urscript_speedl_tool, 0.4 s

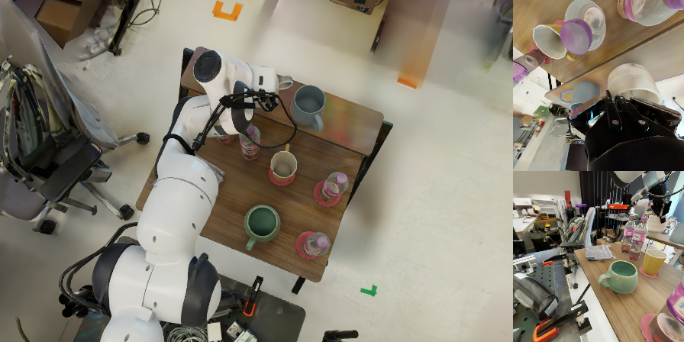R 43 1047 480, 42 88 21, -58 8 81, 9. Camera 1264, 0 97 24, 100 0 0

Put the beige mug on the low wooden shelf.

speedl(in_tool([-0.001, -0.001, -0.001, 0.00, 0.00, 0.00]), a=5)
rq_move(254)
